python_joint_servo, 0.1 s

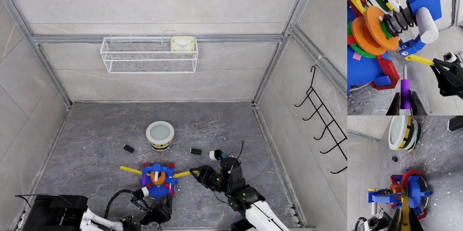R joints 21 44 20 -9 -27 56, 220 -140 138, 53 69 -49, -5 -55 -84, 11. L joints -91 97 27 44 -58 -86, 138 -37 97, 84 -48 -24, -3 -50 87, 12. Camera -120 -51 885, 65 -1 -76, -2 -100 0
right.servo_j([0.374, 0.759, 0.348, -0.149, -0.477, 0.984])
right.gripper.move(0.011)
left.servo_j([-1.593, 1.701, 0.479, 0.760, -1.017, -1.501])
left.gripper.move(0.012)

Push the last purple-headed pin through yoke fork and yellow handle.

right.servo_j([0.384, 0.762, 0.351, -0.131, -0.463, 0.995])
right.gripper.move(0.000)
left.servo_j([-1.593, 1.701, 0.479, 0.759, -1.016, -1.501])
left.gripper.move(0.000)
